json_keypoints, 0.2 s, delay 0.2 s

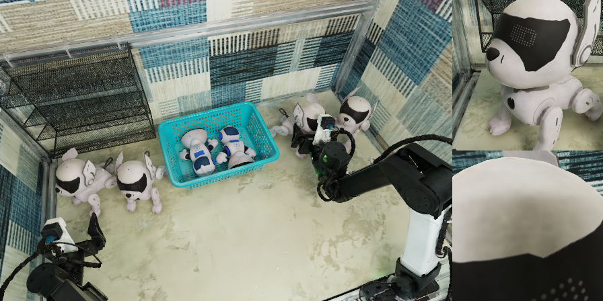R 500 -268 118, 97 -23 -5, -24 -97 -10, 92. L 405 469 116, 99 -8 -11, -7 -100 2, 91. Camera 35 182 823, 54 -19 -82, -32 -95 1
{"right": {"points": [383.4, -240.0, 123.3, 513.2, -213.7, 123.4, 486.7, -322.2, 112.4]}, "left": {"points": [286.5, 478.1, 129.2, 401.4, 413.9, 117.8, 409.5, 524.2, 115.1]}}

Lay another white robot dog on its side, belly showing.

{"right": {"points": [393.1, -244.3, 111.1, 522.8, -217.8, 105.8, 496.1, -326.5, 98.1]}, "left": {"points": [286.5, 478.1, 129.0, 401.4, 413.1, 117.7, 409.6, 525.0, 114.9]}}
